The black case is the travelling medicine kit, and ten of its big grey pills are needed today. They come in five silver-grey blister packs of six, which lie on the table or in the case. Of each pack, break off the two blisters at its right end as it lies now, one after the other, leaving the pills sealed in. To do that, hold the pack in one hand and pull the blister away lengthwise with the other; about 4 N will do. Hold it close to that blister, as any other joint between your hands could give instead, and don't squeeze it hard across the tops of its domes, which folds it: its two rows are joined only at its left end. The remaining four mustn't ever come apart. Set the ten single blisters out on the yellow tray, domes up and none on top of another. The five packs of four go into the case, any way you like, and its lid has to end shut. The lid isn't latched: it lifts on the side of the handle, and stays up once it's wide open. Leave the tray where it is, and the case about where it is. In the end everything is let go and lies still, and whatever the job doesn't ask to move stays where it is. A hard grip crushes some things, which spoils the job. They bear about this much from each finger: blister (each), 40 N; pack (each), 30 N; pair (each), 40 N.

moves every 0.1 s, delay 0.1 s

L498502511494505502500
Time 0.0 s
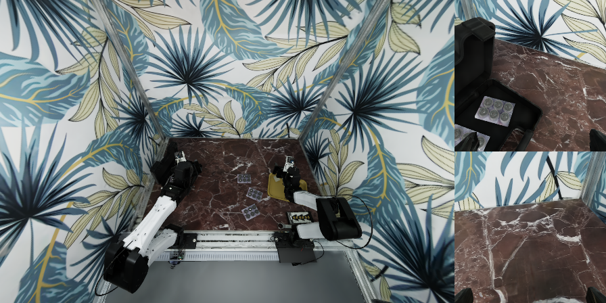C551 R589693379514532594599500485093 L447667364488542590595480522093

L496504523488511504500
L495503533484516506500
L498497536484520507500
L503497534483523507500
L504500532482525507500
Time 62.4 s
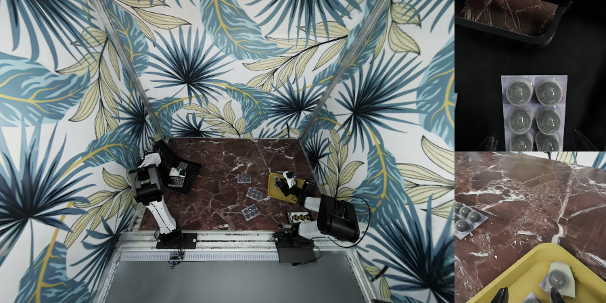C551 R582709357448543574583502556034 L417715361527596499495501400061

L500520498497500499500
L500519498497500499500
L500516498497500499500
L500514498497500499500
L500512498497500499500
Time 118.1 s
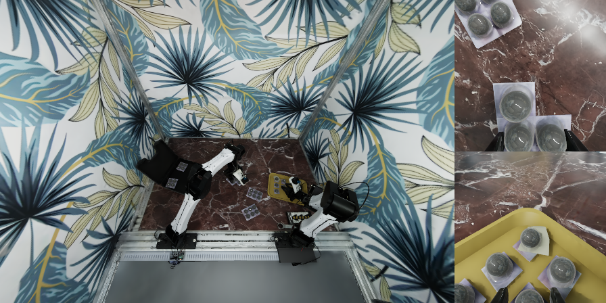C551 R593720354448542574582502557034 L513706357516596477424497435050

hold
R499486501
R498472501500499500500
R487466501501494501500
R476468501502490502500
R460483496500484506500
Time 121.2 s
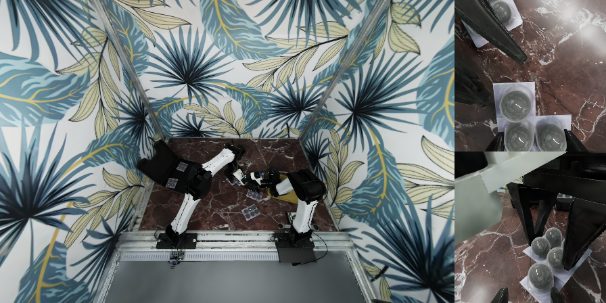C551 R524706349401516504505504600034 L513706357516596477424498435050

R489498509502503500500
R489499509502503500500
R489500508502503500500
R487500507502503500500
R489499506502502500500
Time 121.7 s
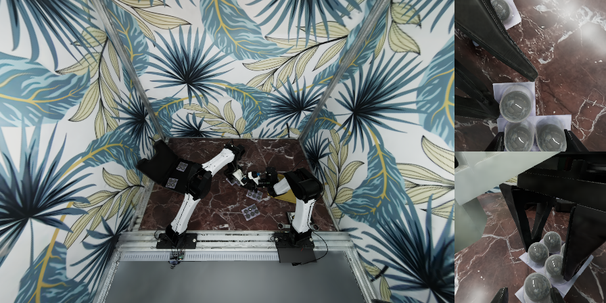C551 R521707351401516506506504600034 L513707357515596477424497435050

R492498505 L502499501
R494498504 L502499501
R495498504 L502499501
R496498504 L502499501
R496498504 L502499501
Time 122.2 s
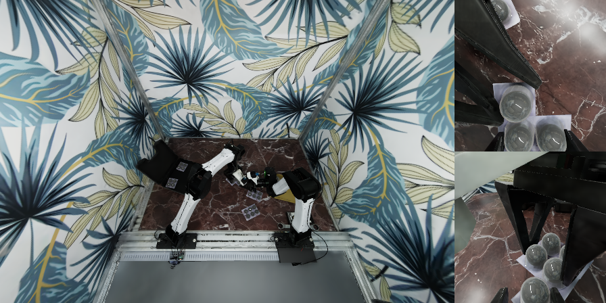C551 R520707351401516506507504600034 L513707357515596477424497435050

R496498503 L502499500
R498498503 L502499500
R499499502
R500499502
hold
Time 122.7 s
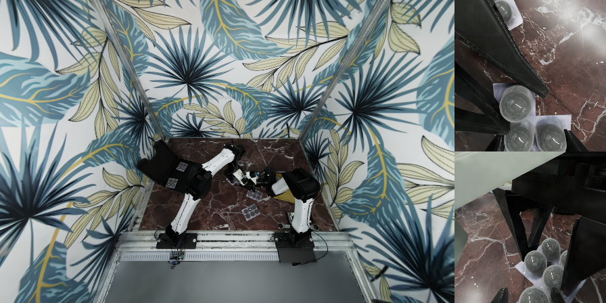C551 R519707352402516507507503600034 L513707357517596478424498435050

hold
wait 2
R500500500500500500495
R500500500500500500495
R501500500500500500494
R500500500500500500494
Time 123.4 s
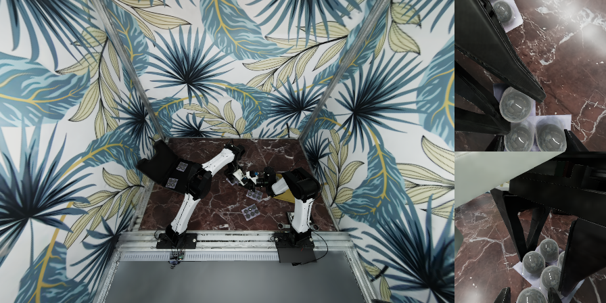C551 R519707352402516507508502600029 L513707357517596477424498435050

R500500500500500500494
R500500499500500500494
R501500499500500500494
R501501499500500500494
R500501499500500500495
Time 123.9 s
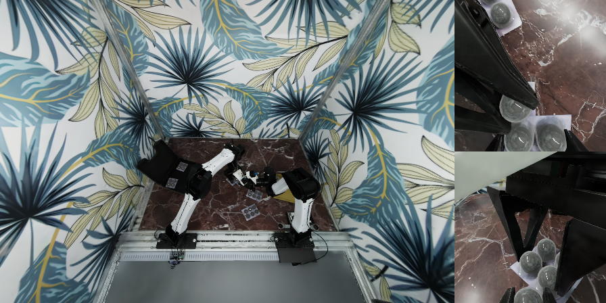C551 R519707352402516508508502600023 L513706356516596477424497435049

R500501499500500500495
R501501499500500500507
hold
R502501497
R503501495
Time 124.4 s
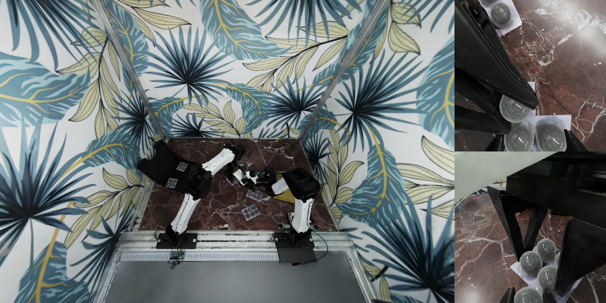C551 R519707352402516508508501600023 L513706356516596477424497435049

R505501494
R506501492
R507501491
R508501489 L499501502
R510501486 L498500503
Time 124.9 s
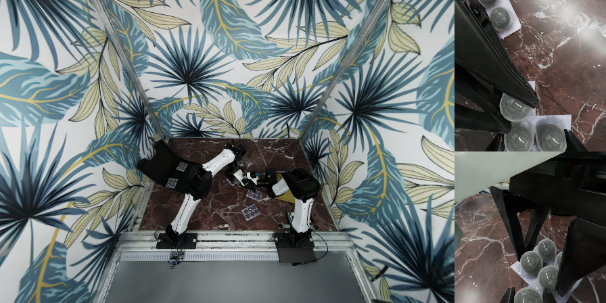C551 R520707351402515509509500600023 L514706355516596476424497435049

R511501483 L498500504
R519501484497500499500 L482499507502497501500
R525497491499503499500 L469498507501494501500
R530492497501505499500 L458496504500492502500
R522492498502503499500 L467489501501494501500
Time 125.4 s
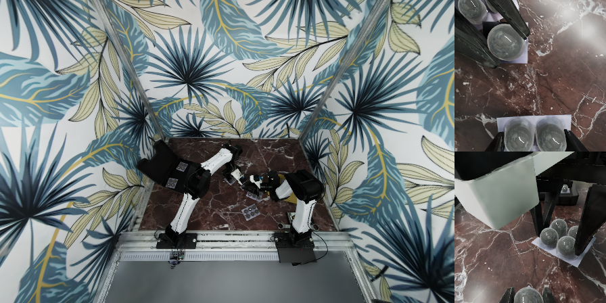C551 R527709347402518512513505599023 L506710359515596476429494430049

R526494499502505498500 L470483502503495499500
R532496502501507498500 L469483501504495499500
R541497503500510497500 L462486499502495500500
R530496503500507498500 L470488499502496500500
R529497501499506498500 L469489501502496500500
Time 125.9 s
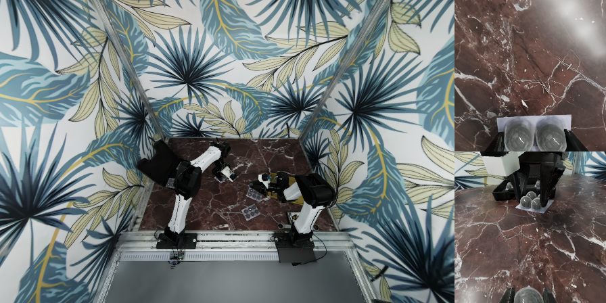C551 R540708350406521526527504596023 L490706363517597481438496422049

R532499501499507497500 L467490499502496500500
R540499502498509497500 L462489498501495500500
R531498500499507498500 L470489498501496500500
R529500498498506498500 L469488499502496500500
R531500498498506498500 L467490498501496501500
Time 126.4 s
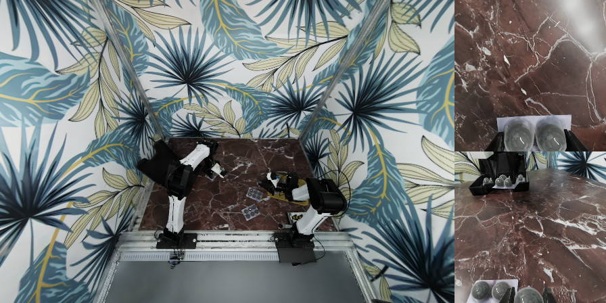C551 R552708353411525537539505592023 L478705365517597484445496416049

R539499500498509497500 L462491497501495501500
R530497500499506498500 L469491497501496501500
R528495501499506498500 L468492496501496501500
R531495503499507498500 L468492496501496501500
R539494505500509497500 L463493497501495501500
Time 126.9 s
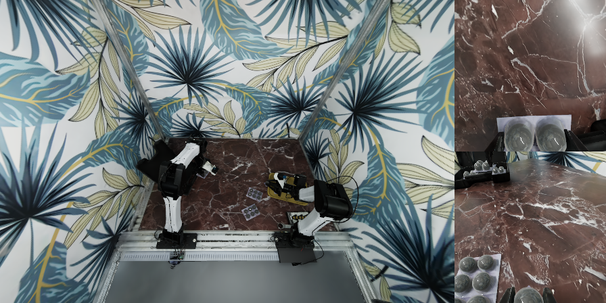C551 R568710355419531549553506584023 L462704368517598487455496411049

R530494504500507498500 L471493497501497500500
R528495503500506498500 L470493497501496500500
R531496502499508498500 L469494497501496500500
R540495506500511497500 L464494497501495501500
R531494505500508497500 L471494496501497501500
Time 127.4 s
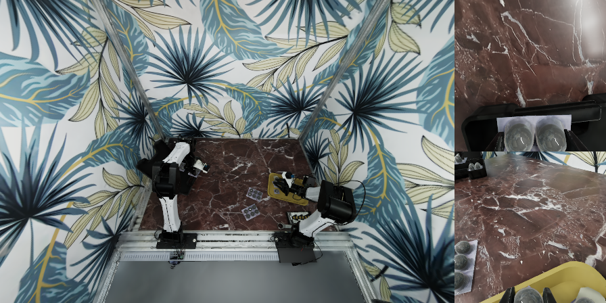C551 R580710357426534558564506577023 L449704370517598490464497407049

R531495505500508496500 L471494497501497501500
R534496505499509496500 L471494498501497501500
R542497507498512495500 L465494500501495501500
R532498505498509496500 L472494500501496501500
R531501504498508497500 L471498502501496501500
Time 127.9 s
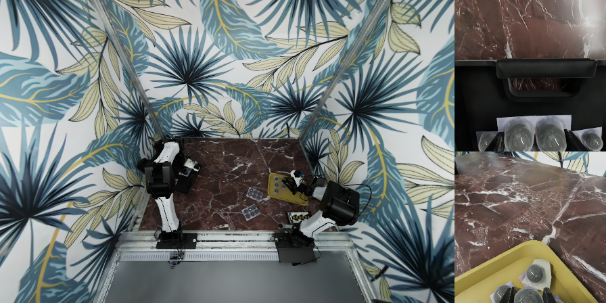C551 R594709360437537568574503567023 L434704372516599494474498403049

R534504504497509497500 L471503501500497500500
R537505505497511497500 L471506502499497500500
R530509504497509497500 L474516502
R521512503498506498500 L483523501
R516513503499504498500 L492526500498504500500
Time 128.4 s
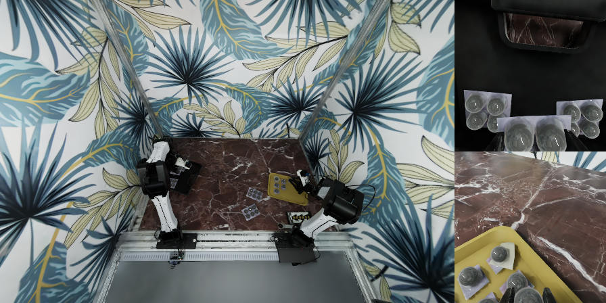C551 R604712362445542573581503559023 L421706374515599496481499402049

R514508503500503498500 L498522499498504499500
R511505504501502498500 L500521496498504499500
R508505503502502498500 L501520494497503499500
R507506503 L501520493497503499500
R506506501 L502519493497502499500
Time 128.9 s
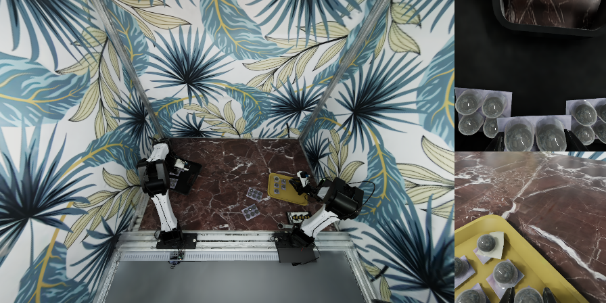C551 R606716363447543574582502557023 L419711376514599497478501402049

R504507500 L502518493497502498500
R503508498 L503517493497502498500
R502509497 L503517493496502498500
R502507497 L504516492496502498500
R502504497 L505514491496502498500
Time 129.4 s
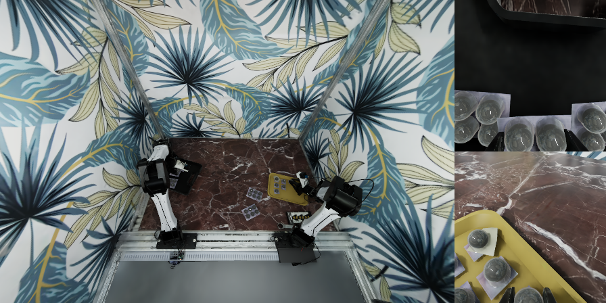C551 R607719363448542574582500557023 L418715376514599498478501402049

R502502498 L505511491496502498500
R502501497 L505511491496502498500
R501502497 L505510491496502498500
R501502497 L505511491496502498500
R501502497 L505510491496501498500
